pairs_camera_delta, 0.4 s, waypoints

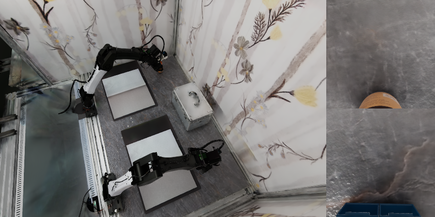R 237 313 966, 34 30 89, 48 76 -44, 56. L -23 -322 1308, 47 16 87, 54 72 -43, 43. Camera 1012, 0 -50 -86

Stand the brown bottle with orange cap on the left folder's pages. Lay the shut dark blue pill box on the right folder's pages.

R: position x=-2 y=-23 z=-39 rotation rx=-0.1 ry=-0.1 rz=+0.1 grip=-10 | L: position x=-1 y=-23 z=-40 rotation rx=-0.1 ry=-0.4 rz=+0.3 grip=-11
